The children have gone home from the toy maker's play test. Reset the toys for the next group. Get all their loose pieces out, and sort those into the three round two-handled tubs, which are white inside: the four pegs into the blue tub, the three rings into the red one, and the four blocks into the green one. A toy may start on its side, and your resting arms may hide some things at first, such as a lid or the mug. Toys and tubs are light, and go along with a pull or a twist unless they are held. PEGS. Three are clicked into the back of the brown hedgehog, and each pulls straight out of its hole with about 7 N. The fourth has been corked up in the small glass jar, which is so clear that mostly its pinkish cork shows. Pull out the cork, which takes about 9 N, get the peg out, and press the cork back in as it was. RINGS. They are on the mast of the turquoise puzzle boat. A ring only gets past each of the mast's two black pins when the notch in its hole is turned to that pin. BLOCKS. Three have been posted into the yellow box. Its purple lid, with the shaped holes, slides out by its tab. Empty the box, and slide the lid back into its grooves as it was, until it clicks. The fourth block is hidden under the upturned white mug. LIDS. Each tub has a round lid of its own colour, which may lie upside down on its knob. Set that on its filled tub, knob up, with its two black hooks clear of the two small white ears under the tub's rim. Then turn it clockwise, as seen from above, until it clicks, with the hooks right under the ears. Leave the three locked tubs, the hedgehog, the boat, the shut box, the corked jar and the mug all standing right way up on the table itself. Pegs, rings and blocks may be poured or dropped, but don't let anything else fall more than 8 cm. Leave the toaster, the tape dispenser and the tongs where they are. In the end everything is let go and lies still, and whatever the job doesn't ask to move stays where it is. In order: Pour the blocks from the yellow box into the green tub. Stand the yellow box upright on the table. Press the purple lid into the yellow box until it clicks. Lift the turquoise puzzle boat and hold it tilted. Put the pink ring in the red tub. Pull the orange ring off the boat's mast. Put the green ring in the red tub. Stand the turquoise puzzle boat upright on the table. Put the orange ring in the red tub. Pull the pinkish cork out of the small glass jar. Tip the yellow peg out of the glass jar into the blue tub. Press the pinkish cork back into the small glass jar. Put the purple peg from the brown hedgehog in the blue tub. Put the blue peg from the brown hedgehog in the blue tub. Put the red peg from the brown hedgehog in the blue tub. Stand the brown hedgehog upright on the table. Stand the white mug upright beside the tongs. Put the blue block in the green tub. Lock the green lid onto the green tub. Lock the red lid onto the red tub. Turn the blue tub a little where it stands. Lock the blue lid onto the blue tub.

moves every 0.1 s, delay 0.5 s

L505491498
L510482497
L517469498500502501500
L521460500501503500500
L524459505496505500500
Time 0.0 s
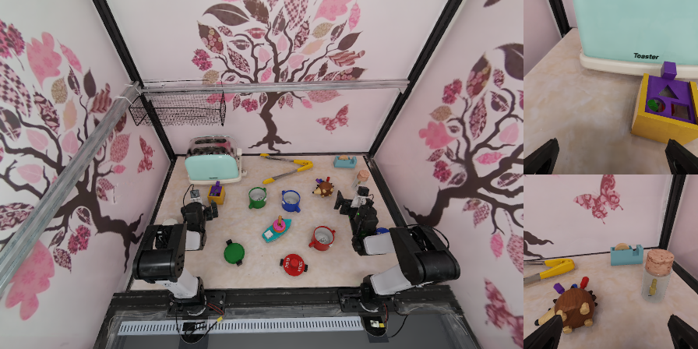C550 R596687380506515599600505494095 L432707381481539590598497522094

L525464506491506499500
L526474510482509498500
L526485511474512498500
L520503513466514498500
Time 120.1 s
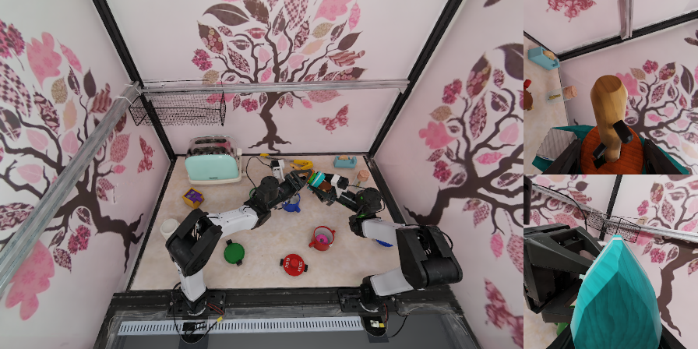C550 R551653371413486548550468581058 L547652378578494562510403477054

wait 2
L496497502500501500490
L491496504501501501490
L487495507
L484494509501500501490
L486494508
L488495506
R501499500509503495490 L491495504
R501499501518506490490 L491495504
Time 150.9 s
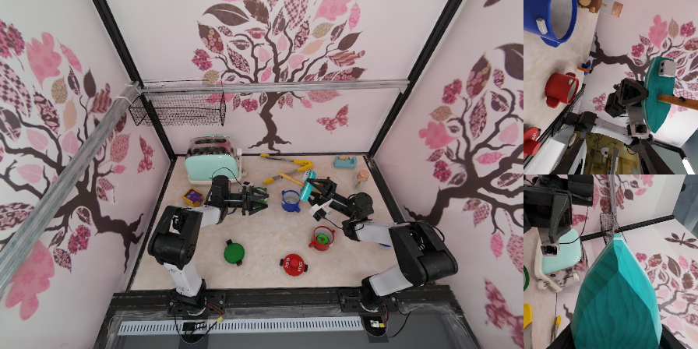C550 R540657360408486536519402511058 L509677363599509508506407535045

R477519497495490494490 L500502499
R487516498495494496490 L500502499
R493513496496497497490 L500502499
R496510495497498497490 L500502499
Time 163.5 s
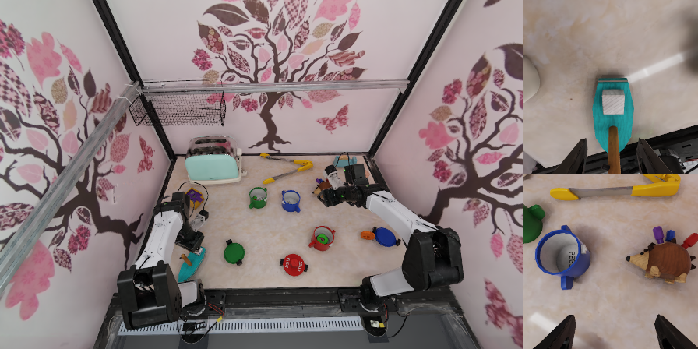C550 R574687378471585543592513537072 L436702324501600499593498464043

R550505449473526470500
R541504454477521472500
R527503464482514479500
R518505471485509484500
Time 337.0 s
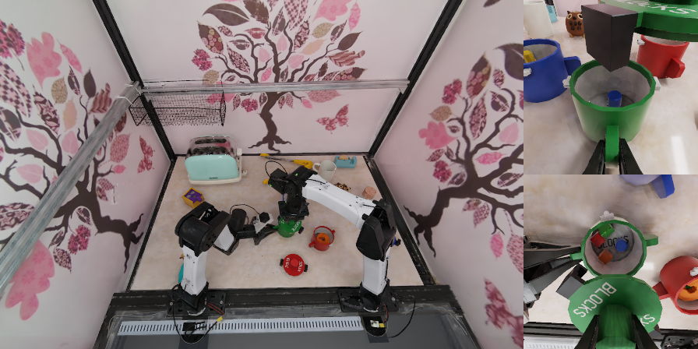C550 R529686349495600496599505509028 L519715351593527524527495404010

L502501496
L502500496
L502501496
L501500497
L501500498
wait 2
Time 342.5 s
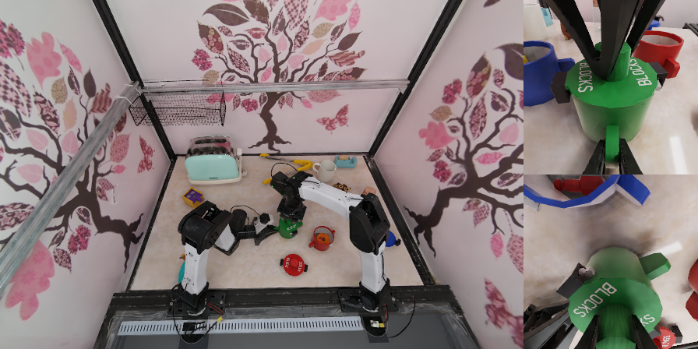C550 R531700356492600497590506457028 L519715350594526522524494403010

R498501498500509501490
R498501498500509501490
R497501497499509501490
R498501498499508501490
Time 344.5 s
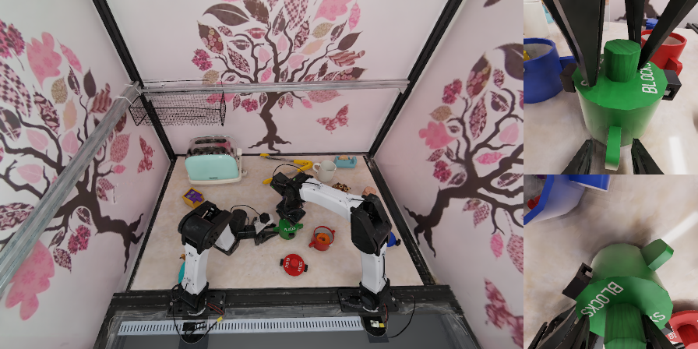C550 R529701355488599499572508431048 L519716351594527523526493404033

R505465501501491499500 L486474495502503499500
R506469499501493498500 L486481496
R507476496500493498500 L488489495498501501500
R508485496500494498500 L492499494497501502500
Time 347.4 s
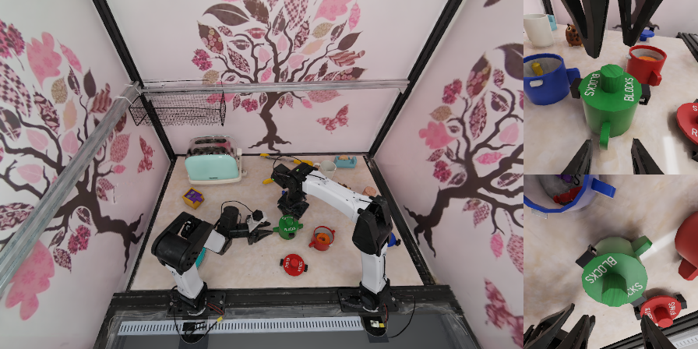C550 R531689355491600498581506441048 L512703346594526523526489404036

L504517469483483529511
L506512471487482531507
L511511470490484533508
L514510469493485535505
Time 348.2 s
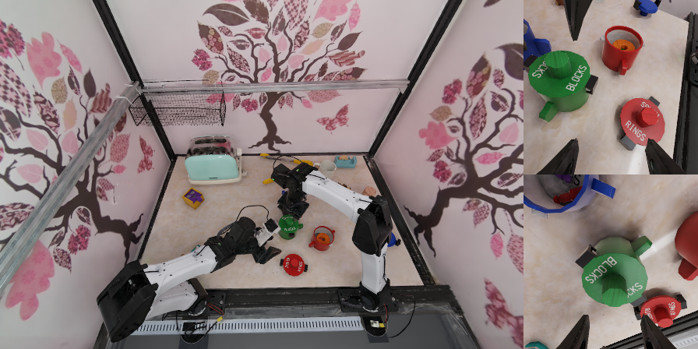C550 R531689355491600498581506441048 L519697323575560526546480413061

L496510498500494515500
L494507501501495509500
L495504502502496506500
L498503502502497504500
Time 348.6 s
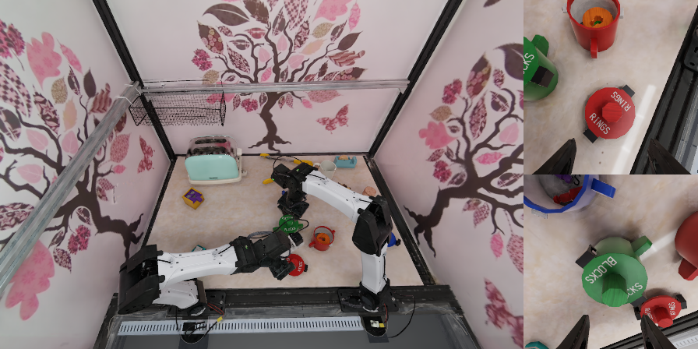C550 R531689355491600498581506441048 L529699311554581522551490414063

L500502502502497503500
L501501502502497502500
L502501502502498502500
L502500502
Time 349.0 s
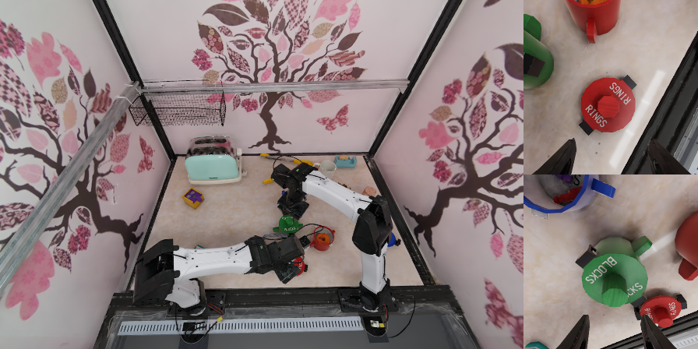C550 R531689355491600498581506441048 L527701310545586523554494416063

L501500502
hold
hold
hold
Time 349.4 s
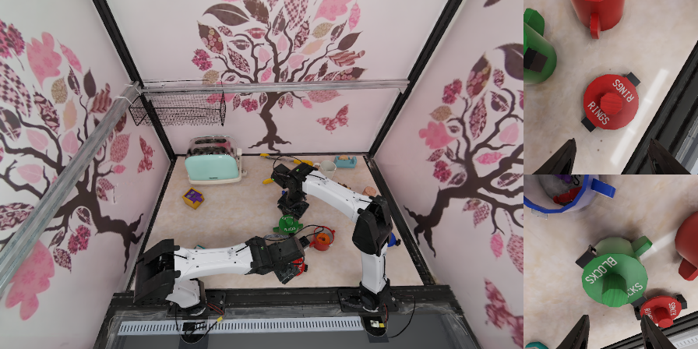C550 R531689355491600498581506441048 L527701310542587525556497417063

hold
L505509502
L508517505
L513526508
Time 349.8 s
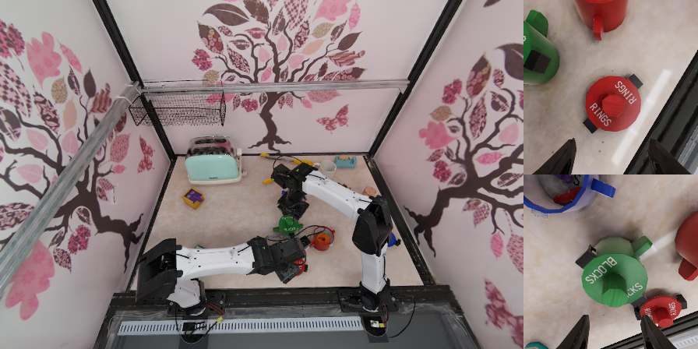C550 R531689355491600498581506441048 L527701311541587526557498418063

L515530509
L514529508
L512528508
L510522508
L509518508
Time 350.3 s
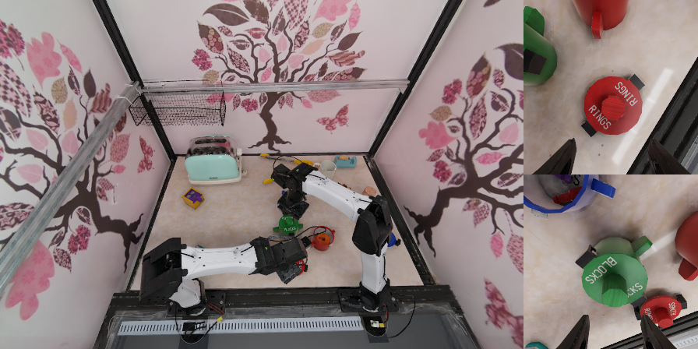C550 R531689355491600498581506441048 L529705312540588526557499418063

L505512506
L502508504
L499505502
L497505502
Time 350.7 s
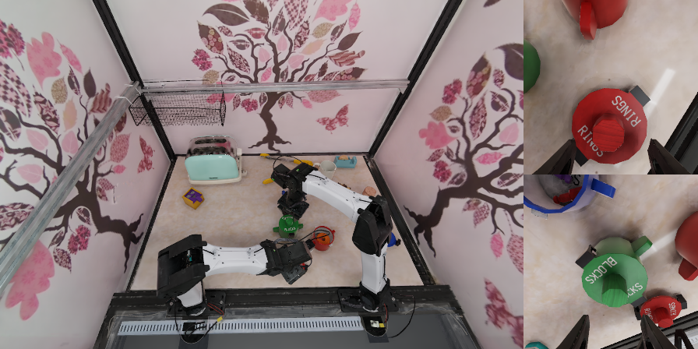C550 R531689355491600498581506441048 L533714313540588526557499418063

L497505501
L498503500
hold
hold
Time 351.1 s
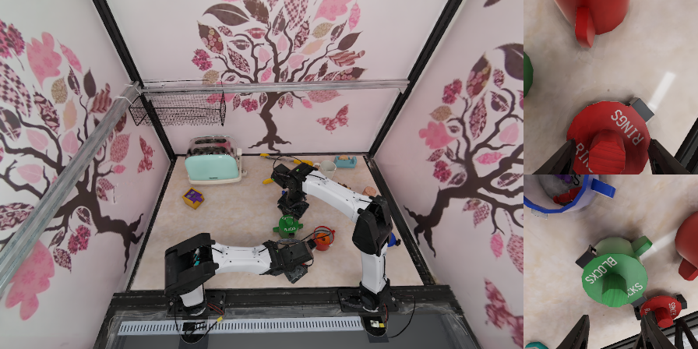C550 R531689355491600498581506441048 L535715315542587527557498418063

hold
L499501500500499500460
L499501500500499500460
L499500500500499500460
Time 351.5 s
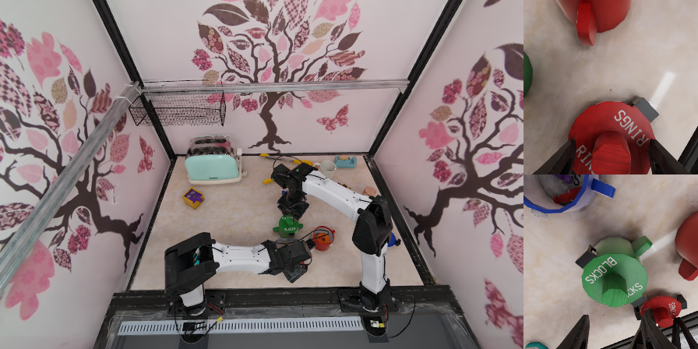C550 R531689355491600498581506441048 L535716315542587526556498417063

L499500500500499500472
L499500500500499500473
L500500500500500500473
hold
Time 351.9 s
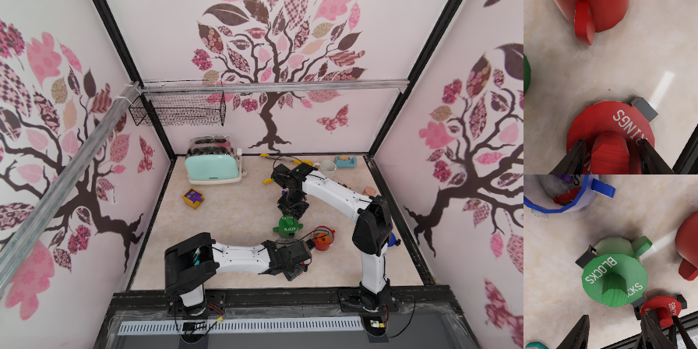C550 R531689355491600498581506441048 L534717315542587526556498417028

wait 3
R507495499499501502500
R515489498497502503500
R530481496495505507500 L499490500
R540471493495506510500 L499480500
R552470488493508513500 L501466500
R557473486492508516500 L503453501
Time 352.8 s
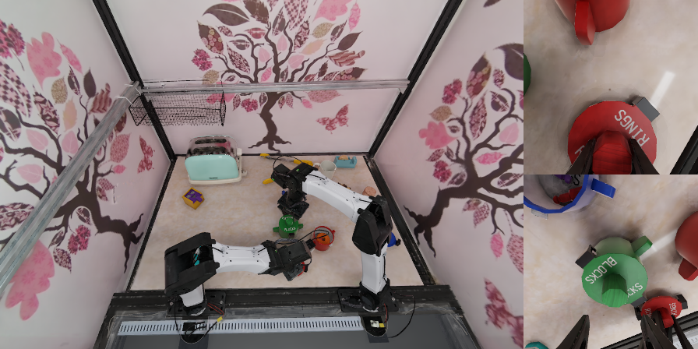C550 R531689355491600498580506441048 L534717315542587526556498417028

R560490484489509517500 L517439507500504498490
R559502485488509518500 L526433512500508498490
R553516485488509518500 L533439518500511500490
R547522487490509518500 L535454521499513503490
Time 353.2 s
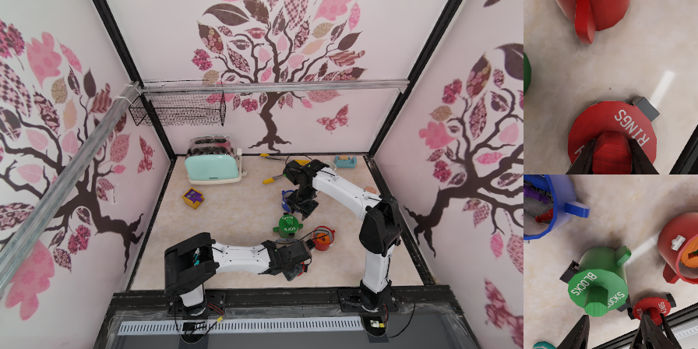C550 R544686356485599494573507432048 L533716315540588525556498417028

R535524489493507516500 L533477524498515506490
R526523495496505514500 L532487527498516506490
R515518499499503511500 L529494529499515504490
R508516500499501509500 L528495530500514501490
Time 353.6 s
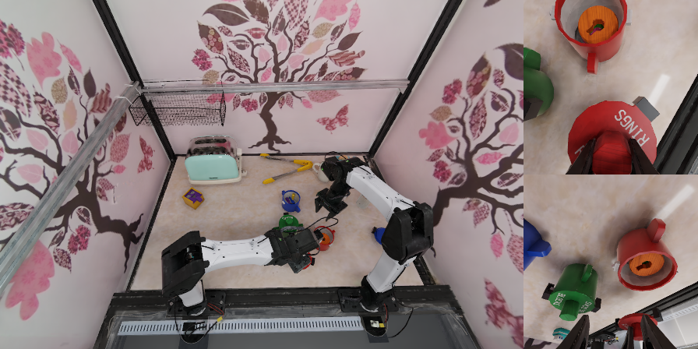C550 R568688353470594485558505418048 L543695319546585525553496415028

R501509501500499506500 L520498523500511500490
R497503501501498505500 L515499517500508499490
R496499501501498504500 L509497507500506499490
R496499500501499503500 L507494501500505498490
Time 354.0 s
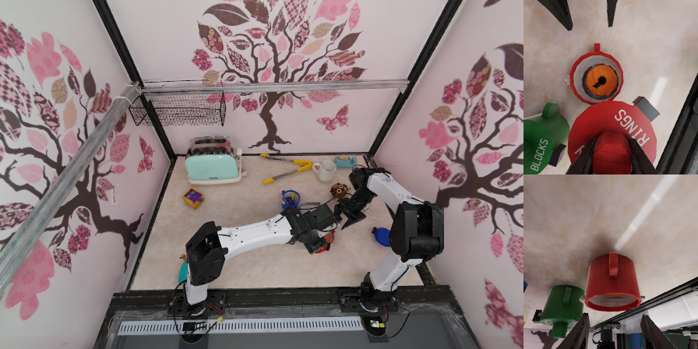C550 R582697350457588480546502411048 L555690331545587520544498410028

R496499499500499503500 L505492499500504498490
R497498499500499503500 L505491499500503498490
R497498499 L505491500500503498490
R498499499 L505491500500502498490
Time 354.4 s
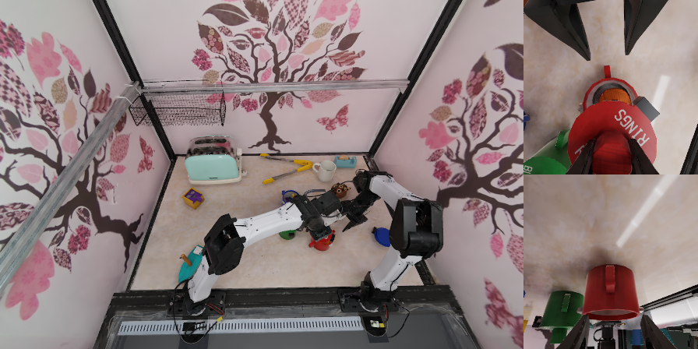C550 R583700350455587480546504411048 L559693338544588517539498408028

L505493500
L502497500
hold
hold
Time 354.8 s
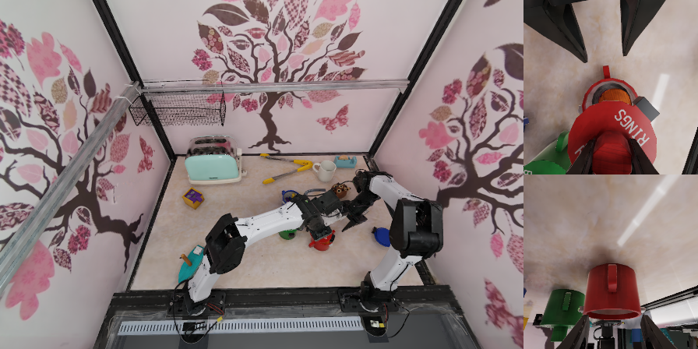C550 R582700350453586480546505412048 L559692338545588516537498407028

hold
hold
hold
hold
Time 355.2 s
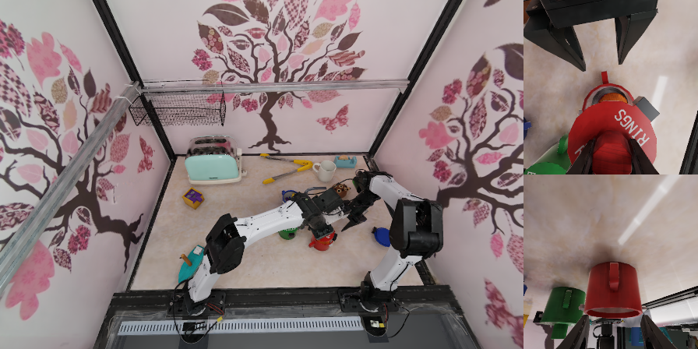C550 R582700350452586480547506412048 L561690338546587515536497407028

hold
hold
R498507500500501500500
R496515500500502500500
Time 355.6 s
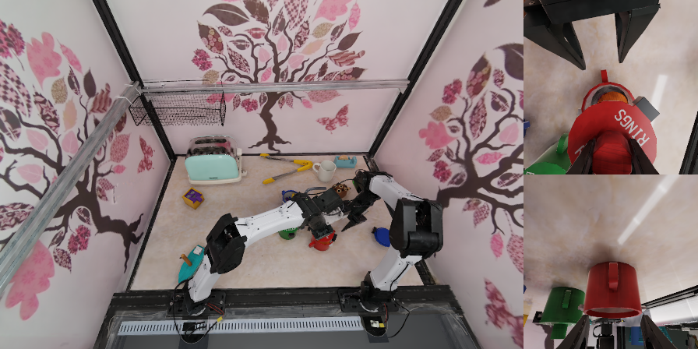C550 R582700350452586480547505412048 L561691338546587515536497407028

R494525499
R492531501501503500500
R493530504503503499500
R492527506504502499500
R492522507505500500500
R493519507505500500500
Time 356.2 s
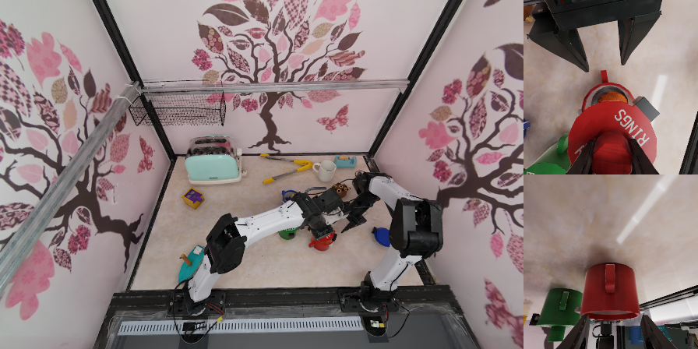C550 R582703348452585478546503411048 L561691338546587515536497407028

R494513507504500500500
R495507506503500500500
R496504506
R496503504
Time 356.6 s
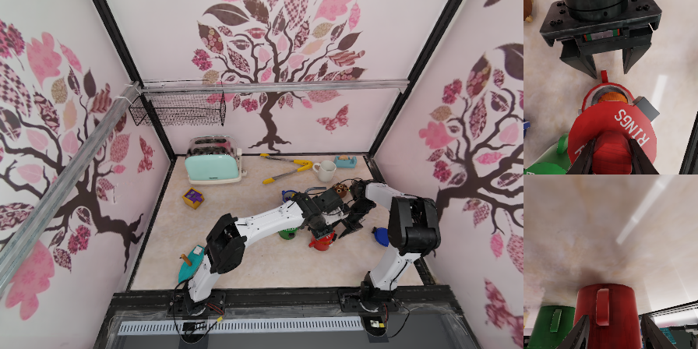C550 R580711347452585478544502410048 L561691338546587515536497407028

R496502504
R496502504
R497501503
R498501502
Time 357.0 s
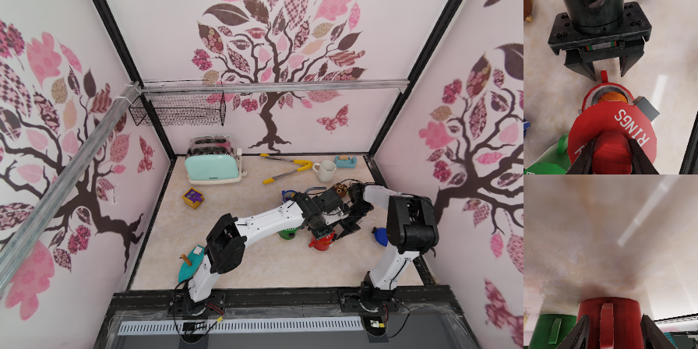C550 R580714348452585480544504411048 L561691338546587515536497407028

hold
hold
hold
hold
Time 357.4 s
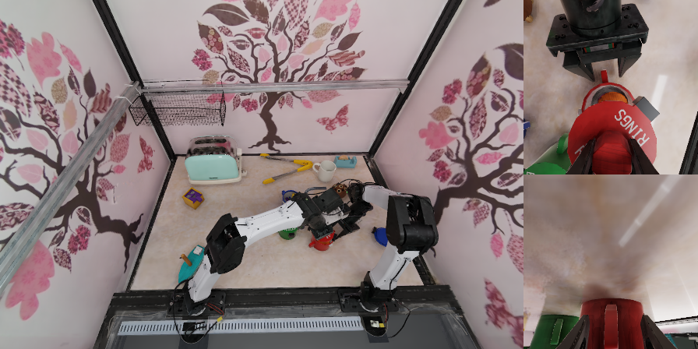C550 R579714348452585481545505411048 L561691338546587515536497407028

R500500499500500500460
R500500499500500500460
R500500499500500500472
R500500500500500500490
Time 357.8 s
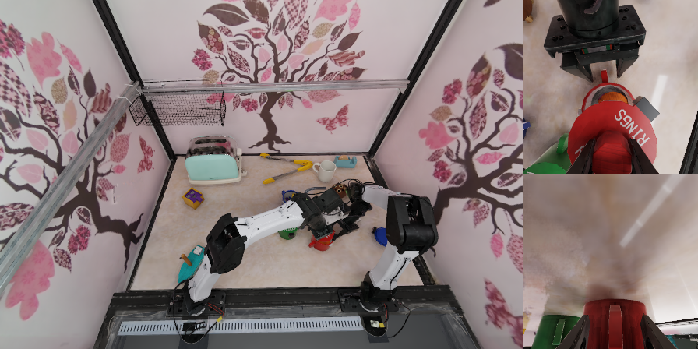C550 R579714349452586481544505411048 L561691338546587515536497407028

R500500500500500500491
R500500500500500500491
hold
hold
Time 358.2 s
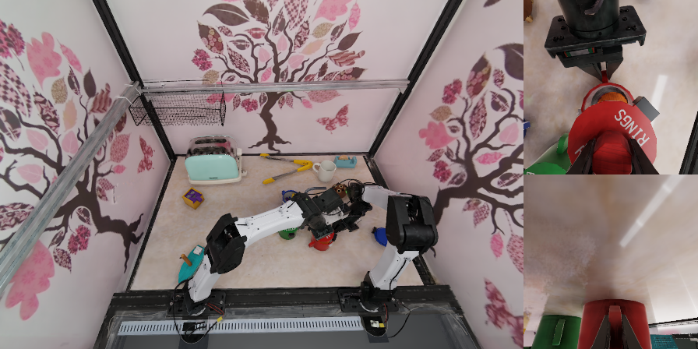C550 R579714349452585481544505411010 L561691338546587515536497407028

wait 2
L507505504500501500490
L513511507500502500490
L515518509
L513525508499502502490
L507526504499502502490
L505522502
L503513499
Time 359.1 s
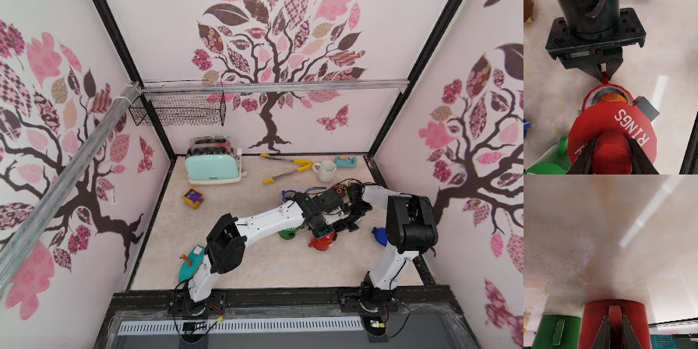C550 R579714349452585481544505410010 L562690339547587516536497407028

L500512498
L498511497
L498510497499502502490
L497510496498502502490
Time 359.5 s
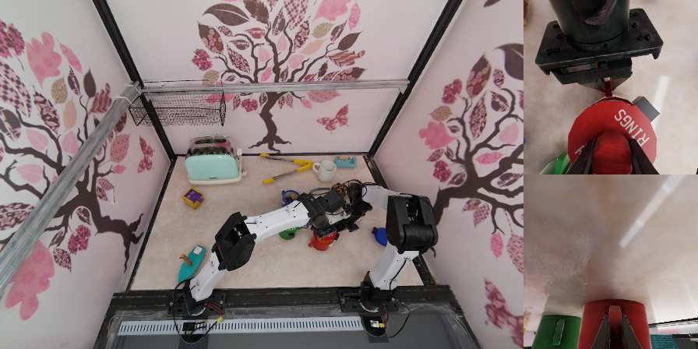C550 R579714349452585481544505410010 L565696341546587515535498406028

L497510496498501502490
L497509497498501502490
L498507498
L499504499
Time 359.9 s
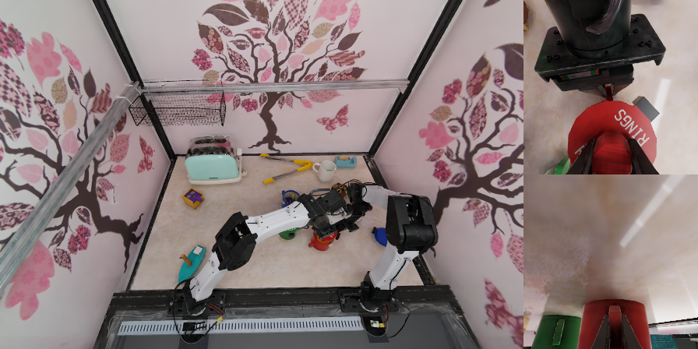C550 R579714349452585481544505410010 L566697342547587516535498406028

L499503499
L499503499
L499503499
L499502500
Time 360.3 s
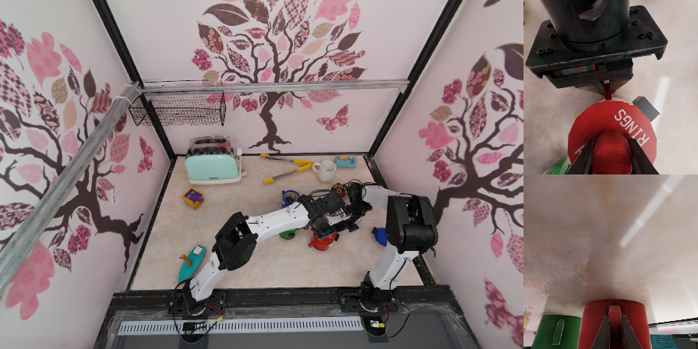C550 R579714349452585481544505410010 L566698341547587515534498406028

hold
hold
hold
hold
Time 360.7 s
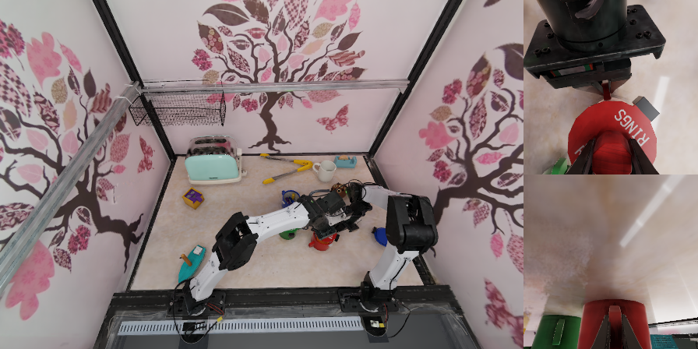C550 R579714349452585481544505410010 L566699341547587514534497406028

L499504500
L499508500
L499511499
L501511500
L500512500
L501510501
L499509499501500500490
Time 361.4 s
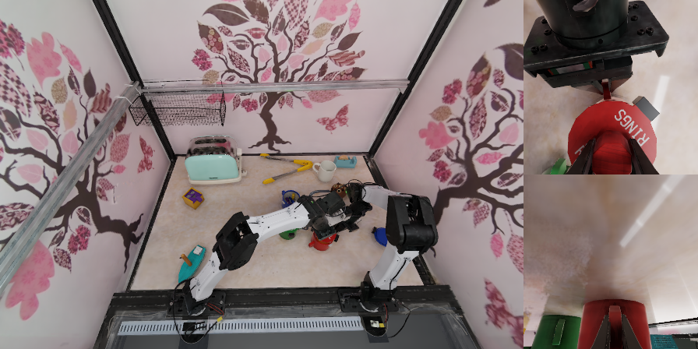C550 R579714349452585481544505410010 L565700341545588514534497406028

L496511495501500502490
L495509496
L496509497
L498509501500499503490
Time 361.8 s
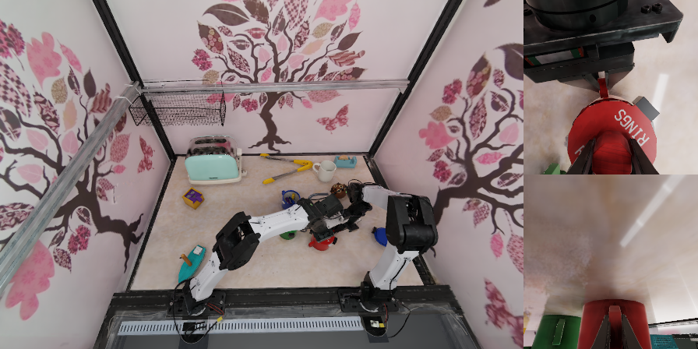C550 R579714349451585481544506410010 L565704340546588513533496406028

L500509505500499503490
L499509503500499503490
L499508502500499503490
L499509498500511502490
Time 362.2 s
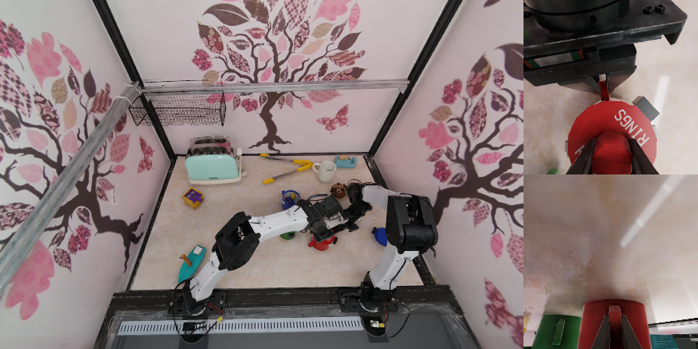C550 R579714349451585481544506410010 L565704341547587514533497406028

L499509494500522502490
L499509494499528502490
L499508494499531502490
L499508494499530502490
L499507494499529501490
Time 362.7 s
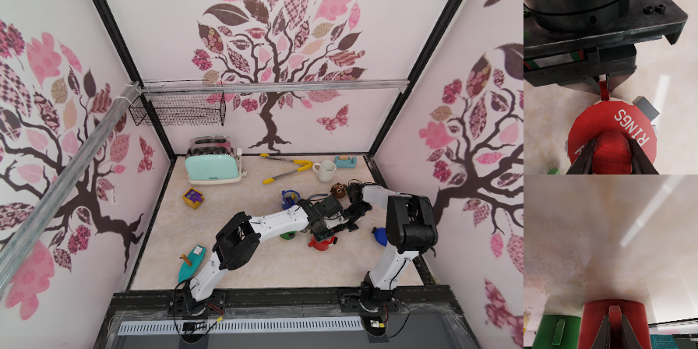C550 R579714349451585481544506410010 L565705341547587513532497405028

L499505495499528501490
L500503495499527500490
L500502496500525500490
L500502496500523500490
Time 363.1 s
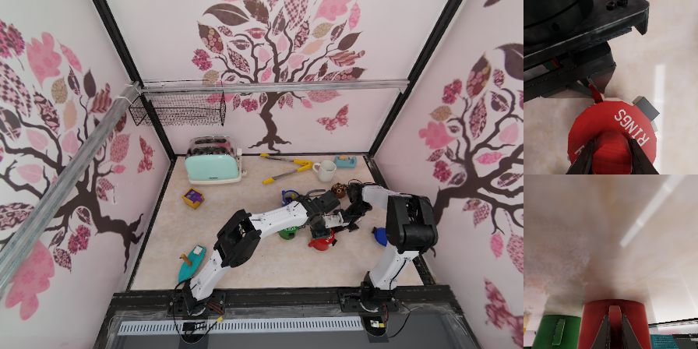C550 R579714349451585481544506410010 L565704340549587500506497400028

L500502496499518500490
L499503497499514501490
L500503497499510500490
L500503496500508500490
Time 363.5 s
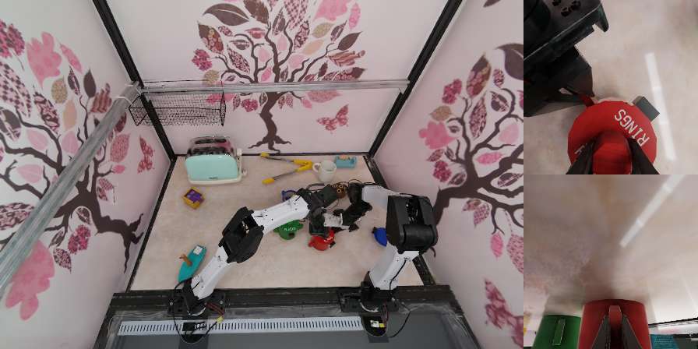C550 R579714349451585481544505410010 L565704340547587487481496402028

L500503496500507500490
L500503496500507500490
L500503496500507500490
L500503495500506499490
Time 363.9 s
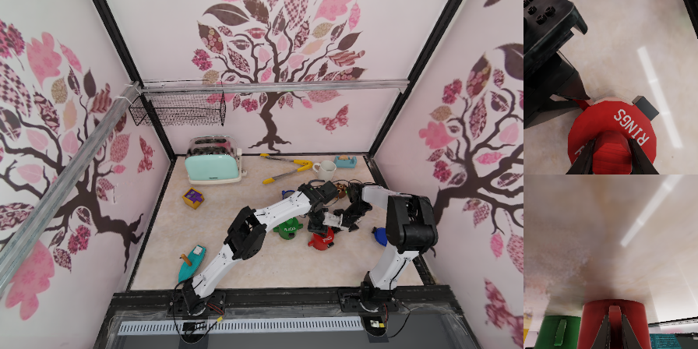C550 R579714349451585481542504409010 L564704340544588481471494405028

R500500499502497500491 L500503495500505499490
R500500499501497500491 L500503496500505500490
L500503496500504500490
L500503496500503500490
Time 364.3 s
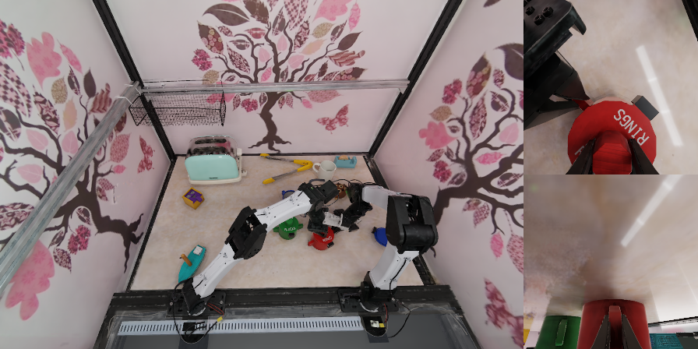C550 R579714349451585482542504409010 L564704341544588480469494405028

L500503496
L500503497
L499503498
L499503499
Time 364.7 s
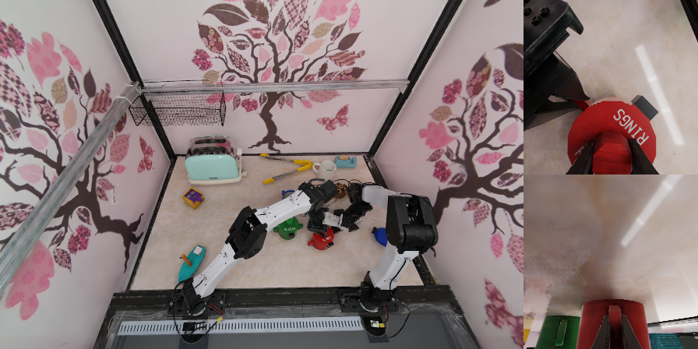C550 R579714349451585482542504409010 L564704341544587480467495406028

L499502499
L499502499
L499502499
L499502499
L499502499
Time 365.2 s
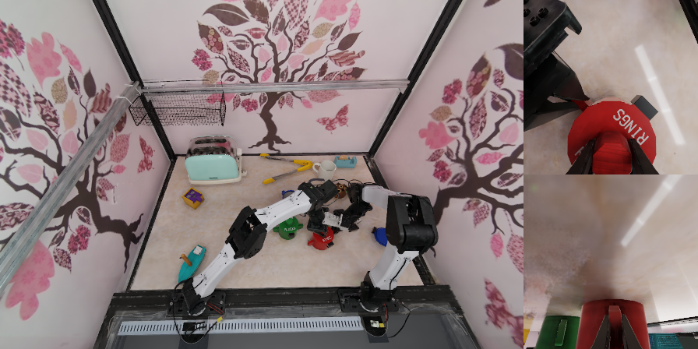C550 R579714349451585481542504409010 L564704341544587479467495406028

L499502499
L499502499
L499502499
R500500500500500500525 L499502499500500501521
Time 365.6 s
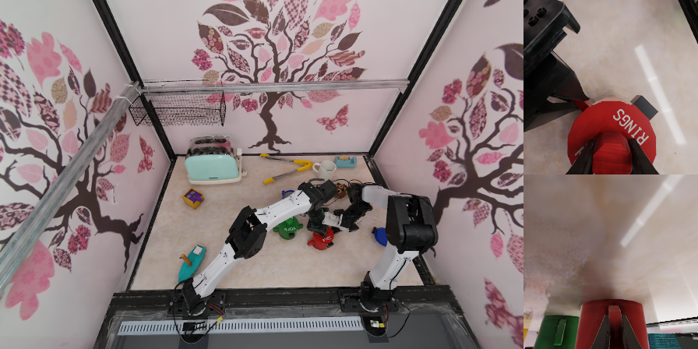C550 R579714349451585481543505410010 L564704340544587479466495406028

R500500500500500500525 L499502499500500501521
R499499501499504500519 L499501499499497501519
R500499502497510500500 L501497502498493501500
R501498503496512499500 L500497502497491502500
R500499503496512499500 L500497502498491502500
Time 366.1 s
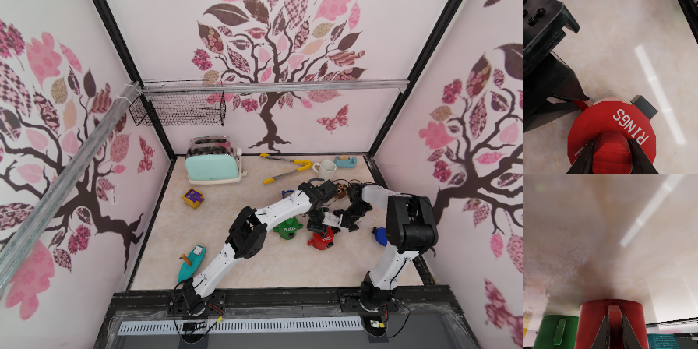C550 R579715348452586481547506412015 L564705340544587479463496407029

R501491503496511499500 L497489504498492502500
R502484504497510500500 L493482506498493501500
R504475505498508500500 L489473508499494501500
R506468508499507500500 L488465510500494500500
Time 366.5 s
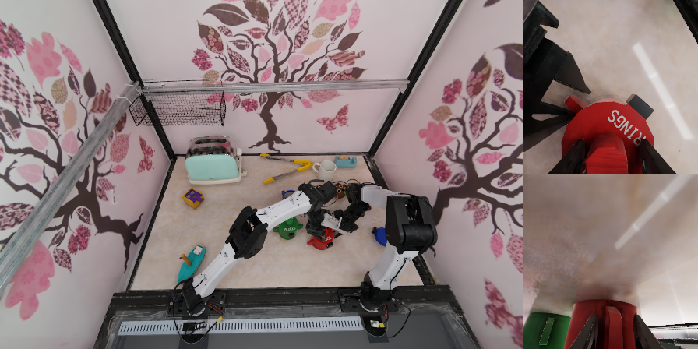C550 R579715348453586479553509416034 L564706340544587477458497409047

R505469507500507499500 L490463512501495499500
R504474504499506499500 L489466513501494498500
R502483500498505499500 L491475511501495499500
R501489501498505499500 L492482508500496499500
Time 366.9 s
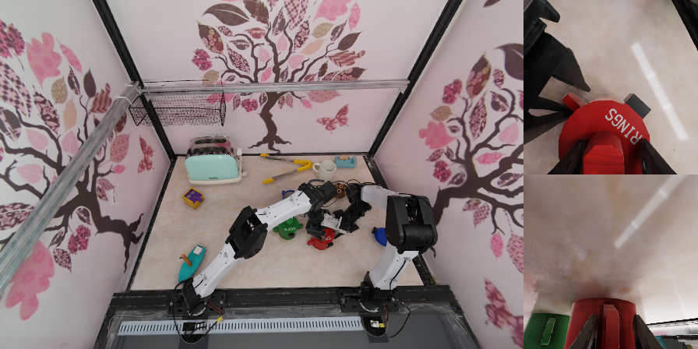C550 R579713348453586478550506414034 L563705339542588476460494408047

R501492502499505499500 L496481507501496498500
R501493503500505499500 L498482507502496497500
R501493504500505499500 L499481508502496497500
R501493505500505499500 L499482508502496497500
